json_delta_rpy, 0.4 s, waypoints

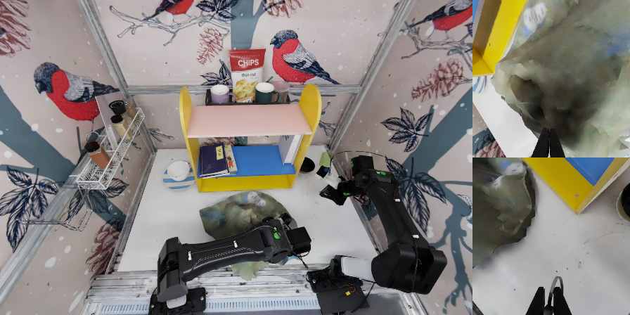R 270 -309 204, 39 34 -85, 68 -73 2, 6. L 132 4 217, 53 6 -85, -70 -53 -48, 0. Camera -104 106 890, 67 -9 -74, -12 -99 0

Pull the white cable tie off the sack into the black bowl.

{"right": {"position": {"x": 38.3, "y": -36.0, "z": -24.0}, "rotation": {"roll": 1.9, "pitch": 0.0, "yaw": -9.4}, "grip": 0.00}, "left": {"position": {"x": 10.1, "y": 1.4, "z": 12.0}, "rotation": {"roll": -7.8, "pitch": 4.9, "yaw": 8.3}}}
